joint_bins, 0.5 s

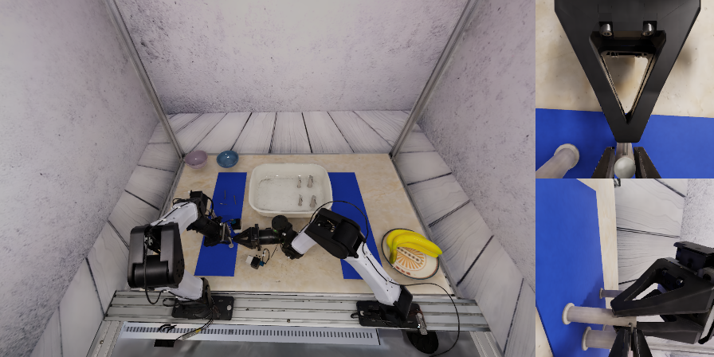R joints 56 141 67 70 -40 -90, 225 214 62, -8 100 -5, 1 5 100, 2. L joints 7 85 46 -54 29 93, 225 250 57, 3 -49 -87, -100 -8 1, 13. Camera -157 50 862, 65 6 -76, 4 -100 -4

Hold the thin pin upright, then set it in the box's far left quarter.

130 131 134 125 130 128 0 129 128 128 128 128 128 0
